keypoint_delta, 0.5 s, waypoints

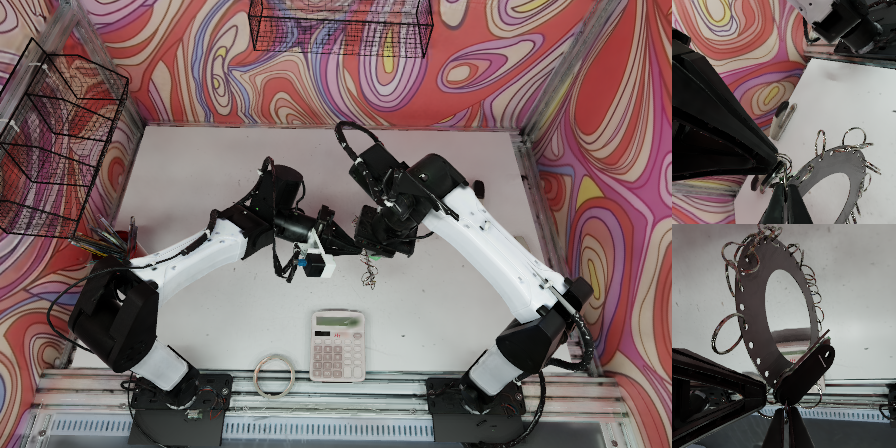R 76 687 343, -22 97 6, 95 22 -24, 2. L 45 704 353, 94 27 -23, -35 81 -47, 1. Camera 932, 1 87 50, 100 -1 0

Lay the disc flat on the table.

R500503502498499490490498492 L500490503503496504499500493
